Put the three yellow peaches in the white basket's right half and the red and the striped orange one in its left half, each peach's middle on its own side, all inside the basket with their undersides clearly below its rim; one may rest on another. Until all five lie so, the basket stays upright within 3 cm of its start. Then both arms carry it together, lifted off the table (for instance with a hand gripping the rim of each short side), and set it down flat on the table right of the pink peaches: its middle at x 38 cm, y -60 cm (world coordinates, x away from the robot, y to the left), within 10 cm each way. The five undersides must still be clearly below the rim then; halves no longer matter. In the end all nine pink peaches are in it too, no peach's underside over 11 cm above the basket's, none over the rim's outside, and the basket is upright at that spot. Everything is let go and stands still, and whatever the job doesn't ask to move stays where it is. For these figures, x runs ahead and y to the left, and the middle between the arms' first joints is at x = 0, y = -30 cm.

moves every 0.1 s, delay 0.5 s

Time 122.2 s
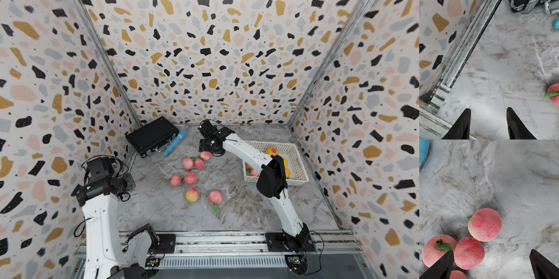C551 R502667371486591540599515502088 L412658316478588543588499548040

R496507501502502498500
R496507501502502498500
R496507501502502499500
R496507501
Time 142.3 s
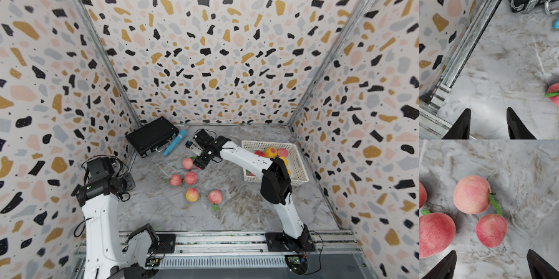C551 R490671356468591528544488589081 L412658316478588543588499548040

R497529508
R499521506
R501517504
R503512502500499500460
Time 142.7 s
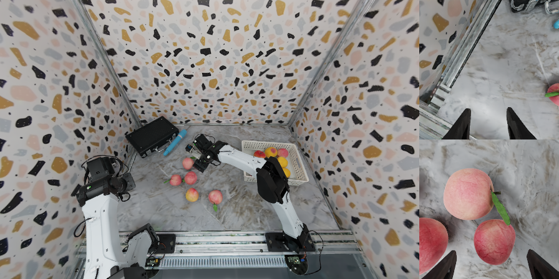C551 R488682357469591527544488589081 L412658316478588543588499548040

R504509501500500500460
R505508500499500499476
R506508499499500499485
R506507499499499499485
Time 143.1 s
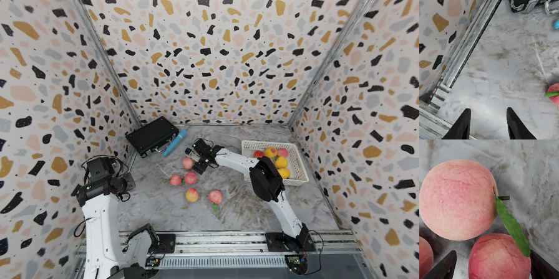C551 R486690358468590528544488589081 L412658316478588543588499548040

R506507500499500498485
R511491498
R516474497
R525460498
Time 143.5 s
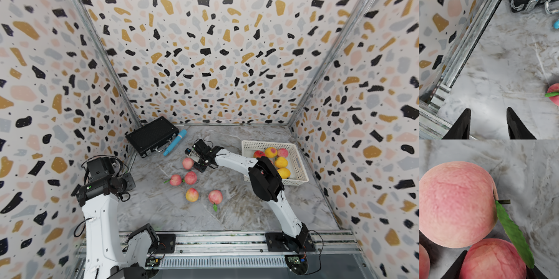C551 R486691359467590529544488589055 L412658316478588543588499548040

R533444501
R538437506
R539438508
R540448507501499502490
R540457503
R542464501498497501490
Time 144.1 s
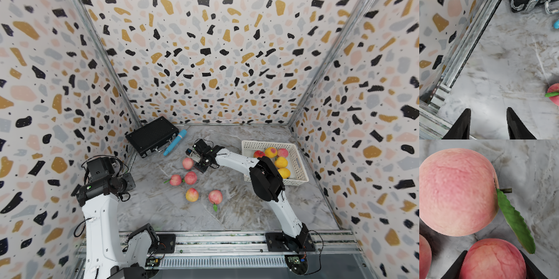C551 R489689358470591527544488589055 L412658316478588543588499548040

R544468499498497501490
R546471499498497501490
R547473499498497501490
R546476499498496501490
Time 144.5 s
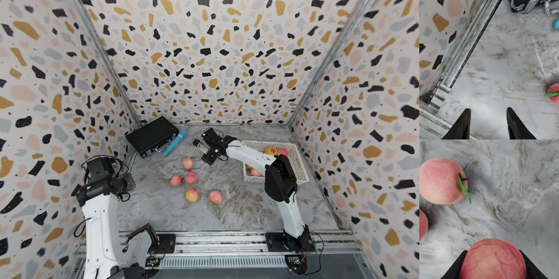C551 R498675362470590530547486587055 L412658316478588543588499548040

R546478499498496501490
R546482498498496502490
R546484498499496502490
R546487498499496502490
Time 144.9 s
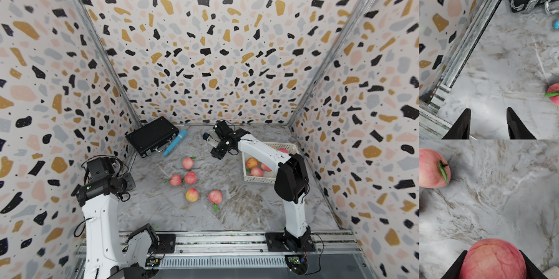C551 R512666366470590530548487587055 L412658316478588543588499548040

R545488499499495502490
R544492499499495502490
R543495498499495502490
R541500497499495503490
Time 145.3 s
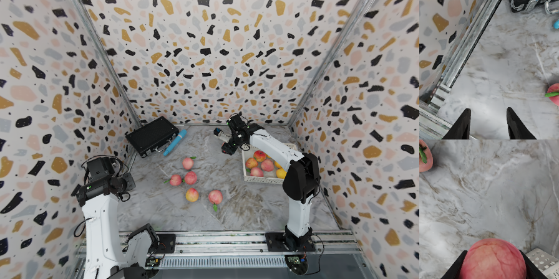C551 R526662370470591529550489586055 L412658316478588543588499548040

R540502498500495503490
R537507499500495503490
R534509502502496504490
R528515503502495504490
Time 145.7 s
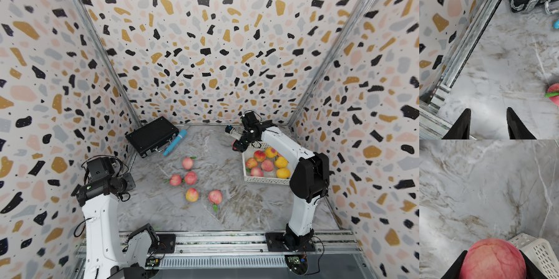C551 R539662374470591529551489586055 L412658316478588543588499548040

R523522504502495504490
R515528504502495503490
R509533504501495503490
R504531502500496503490
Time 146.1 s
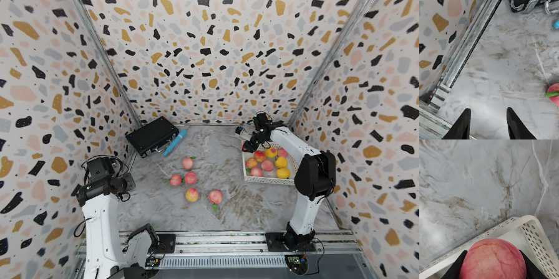C551 R555667376471592526551492585055 L412658316478588543588499548040

R502527501500496503490
R501521501501497503490
R500518500501497503490
R500516498500497503490
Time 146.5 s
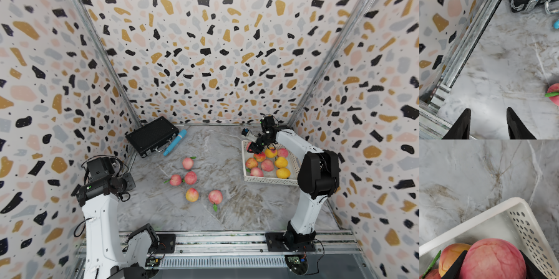C551 R563673379470591528551491586054 L412658316478588543588499548040

R500515496499498503490
R499514495499498503490
R499514495498498503490
R500511494498498503518
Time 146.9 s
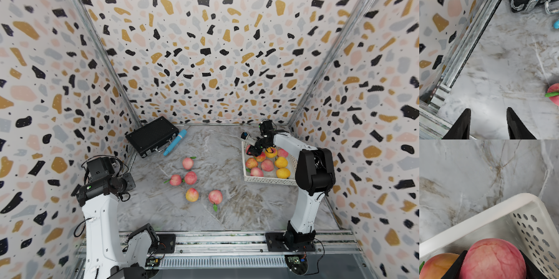C551 R564681381470591528550490586054 L412658316478588543588499548040

R500508493498498503518
R500505492498498503514
R500505492498498502500
R500505492497498502500
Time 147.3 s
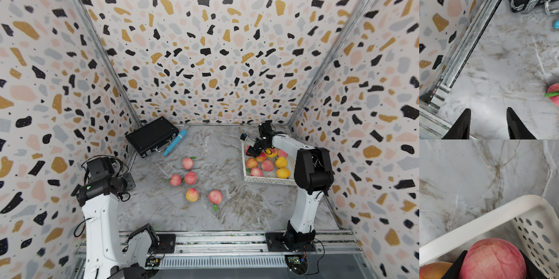C551 R564685382469591529549489586054 L412658316478588543588499548040

R500505491497498502500
R501501491497498502500
R501497492497498502500
R501497492497498502500
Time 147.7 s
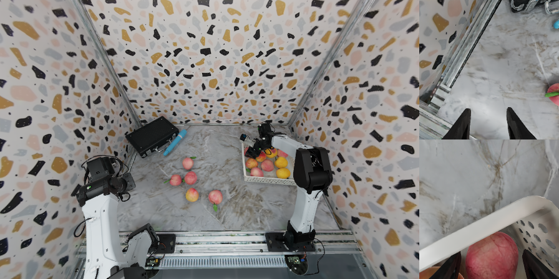C551 R563686382469590529549489586071 L412658316478588543588499548040

R500496492498498502500
R500496493498498502500
R500496494498498503500
R500496494498498503500
R500496494499498502500
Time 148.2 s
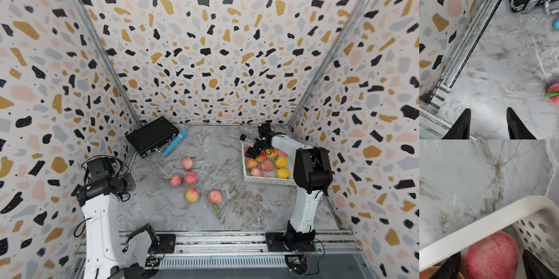C551 R563686382469590529549489586071 L412658316478588543588499548040

R500496495499498502500
R500496495499498502500
R500496495499498502500
R500497495499498502500
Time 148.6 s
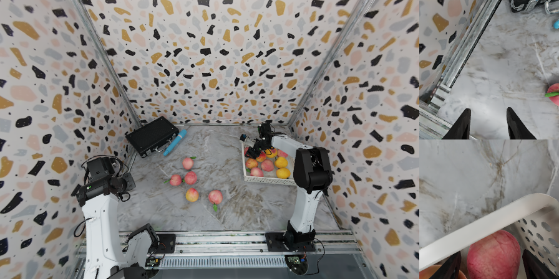C551 R563686381469591528549490586071 L412658316478588543588499548040

R500496495499498502500
R500496495499498502500
R501496495499498502500
R500496495499498502500
R500496496
R501496496
R501496496
R501496496
R501496496
R501496496
R501496496
R501496497
R500496498
R500496498
R499496499
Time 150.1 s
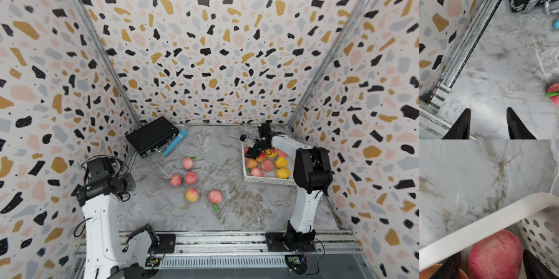C551 R563686381469591527549491587071 L412658316478588543588499548040

R500496499
R500496500
R504480495
R508464491
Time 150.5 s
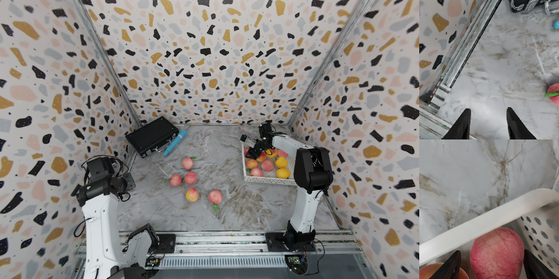C551 R564686380467591526548492587071 L412658316478588543588499548040

R511446484
R511431481502499500500
R503438474501498498500
R495452467498497497500
R486474460495496495506
R481487458493496493506
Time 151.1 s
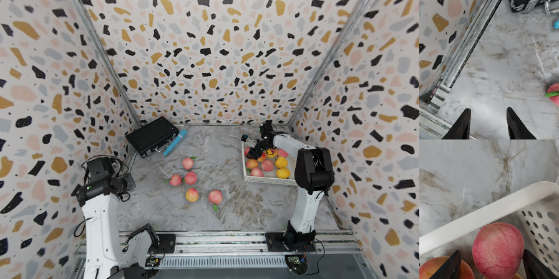C551 R565683379467591524548494588071 L412658316478588543588499548040

R475494458494496492507
R475499458494497491505
R477502459494498491507
R478503462494499490505
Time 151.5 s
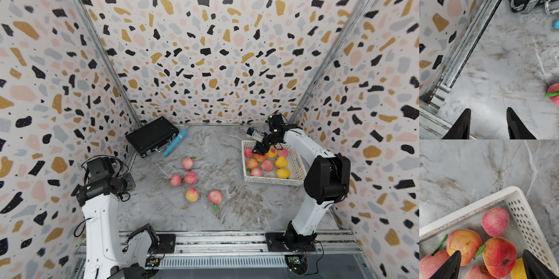C551 R567664373467591527547491588072 L412658316478588543588499548040

R478504463495500490507
R479505464495500490505
R479505464495500490505
R479505465496500490500
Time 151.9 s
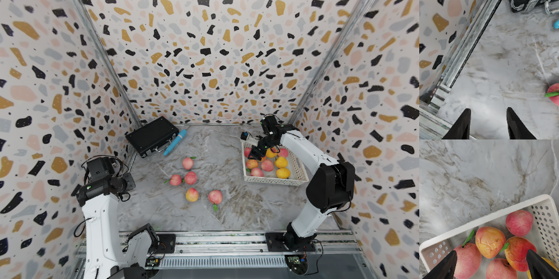C551 R558661362470593520539493592081 L412658316478588543588499548040

R479505465496500490500
R479505464496500490500
R480504465497501490500
R480504466497501490500
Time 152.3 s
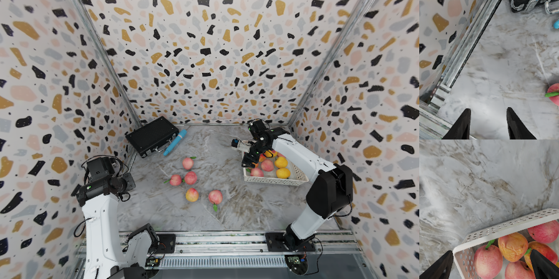C551 R548662351476596514533495594089 L412658316478588543588499548040

R479504468497501490500
R479504469497501490500
R477505472497500490500
R477508472496500489500
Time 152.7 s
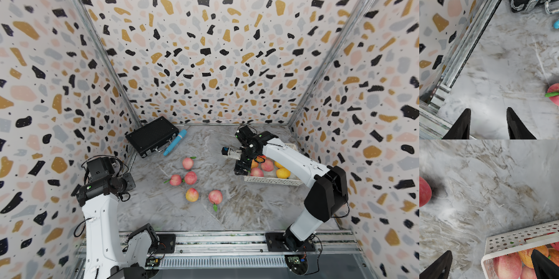C551 R538663341483598508528497596091 L412658316478588543588499548040

R477509471496500489500
R479508471497501489500
R488506480498502491500
R490505483499503493500
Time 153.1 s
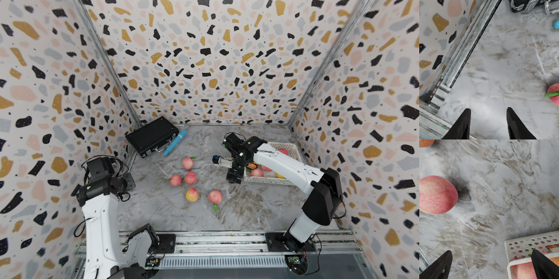C551 R528663330488599505523498597091 L412658316478588543588499548040

R492505485500503493500
R490506485500502494500
R490506485500501494500
R493507488500502495500
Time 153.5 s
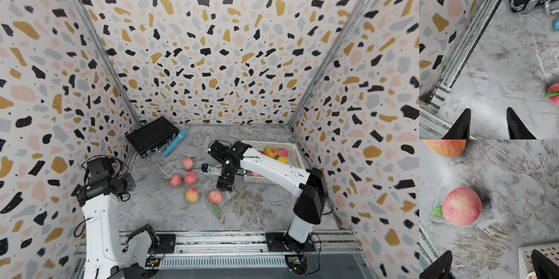C551 R518664321494600500519501598091 L412658316478588543588499548040

R496508492501502495500
R496508493501502495500
R496509493501502496500
R495509494501502496500
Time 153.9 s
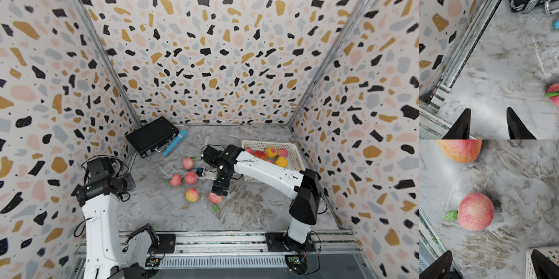C551 R514665316497600499519501598091 L412658316478588543588499548040

R496508494502502496500
R496508495502501496500
R497507497502501497500
R498506500502501497500
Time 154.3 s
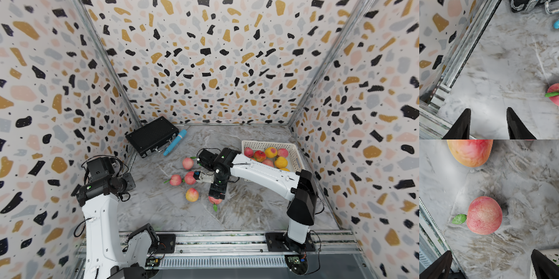C551 R512666314498600498519502598091 L412658316478588543588499548040

R499506501502501497500
R499506501502501497500
R500505501502501497500
R500505501502501497500
